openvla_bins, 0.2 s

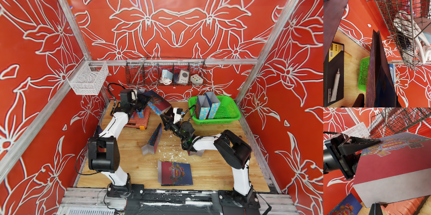R 4 54 837, -72 -60 36, 52 -12 85, 0. L -80 -52 873, 64 -31 71, 39 -67 -64, 27. Camera 881, -2 -67 -74

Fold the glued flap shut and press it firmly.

138 139 125 127 128 128 0 129 129 128 127 129 129 64
